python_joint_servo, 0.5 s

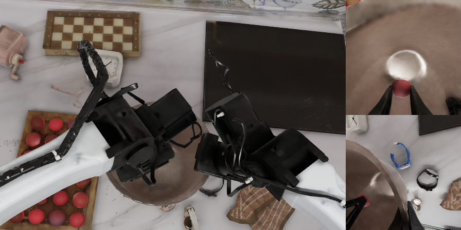R joints 33 72 59 -54 -3 47, 232 -137 160, 31 26 -92, -18 -93 -32, 8. L joints -56 107 95 -66 -3 -81, 233 -24 155, 18 -14 -97, 41 -89 20, 29. Camera -4 -7 863, 42 -9 -90, -4 -100 8
right.servo_j([0.576, 1.250, 1.024, -0.937, -0.050, 0.824])
right.gripper.move(0.008)
left.servo_j([-0.982, 1.860, 1.660, -1.147, -0.057, -1.420])
left.gripper.move(0.029)

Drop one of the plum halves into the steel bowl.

right.gripper.move(0.000)
left.servo_j([-0.976, 1.860, 1.657, -1.147, -0.067, -1.420])
left.gripper.move(0.028)
